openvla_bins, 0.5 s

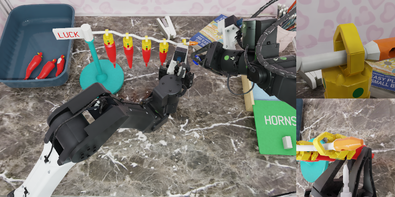R 143 -116 665, -60 -22 77, 74 22 64, 25. L 106 -136 741, 29 -85 43, 96 25 -13, 21. Camera 716, 0 -46 -89

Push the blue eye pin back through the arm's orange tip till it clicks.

127 125 131 128 128 128 0 128 128 128 128 128 128 0
